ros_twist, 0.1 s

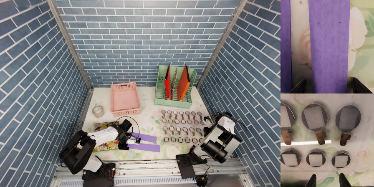R 119 -466 71, 0 -4 -100, -11 -99 4, 33. L 145 117 14, -7 -26 -96, -97 23 1, 65. Camera -139 68 891, 66 -8 -75, -11 -99 1

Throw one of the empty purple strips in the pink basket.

right_twist: {linear: {x: 0.092, y: 0.104, z: 0.047}, angular: {x: 0.07, y: 0.02, z: 0.00}}
right_gripper: {position: 0.032}
left_twist: {linear: {x: 0.000, y: 0.000, z: 0.000}, angular: {x: 0.00, y: 0.00, z: 0.00}}
left_gripper: {position: 0.066}
